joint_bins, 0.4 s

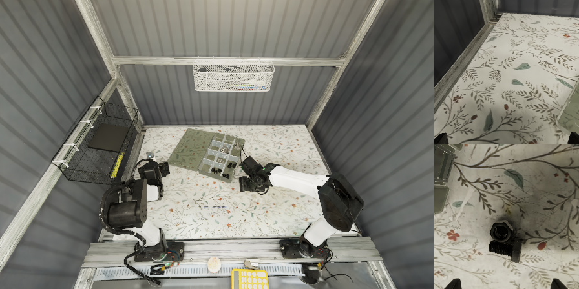R joints 40 94 57 -37 5 38, 267 -94 58, 26 12 -96, 5 -99 -11, 69. L joints 8 93 25 43 -13 0, 389 393 81, 85 33 -42, 33 -94 -9, 94. Camera -129 71 877, 63 -1 -77, -2 -100 0

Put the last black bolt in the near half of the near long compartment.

131 142 125 142 136 156 190 128 128 128 128 128 128 255
